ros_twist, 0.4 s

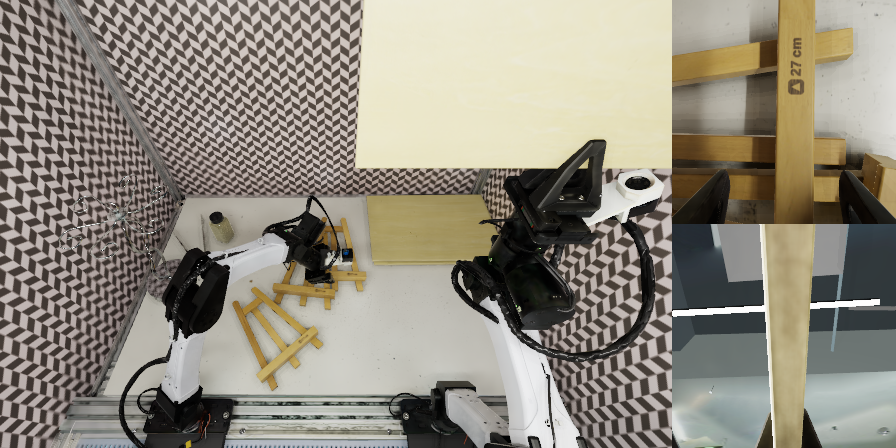R 140 -304 688, 5 -1 100, 100 0 -5, 9. L 370 -30 62, 12 -49 -86, -99 -3 -12, 58. Camera -110 -59 881, 63 1 -78, 0 -100 -1

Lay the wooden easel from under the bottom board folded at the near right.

right_twist: {linear: {x: 0.000, y: 0.000, z: 0.000}, angular: {x: 0.00, y: 0.00, z: 0.00}}
right_gripper: {position: 0.000}
left_twist: {linear: {x: 0.001, y: 0.000, z: -0.001}, angular: {x: 0.00, y: 0.00, z: 0.01}}
left_gripper: {position: 0.000}
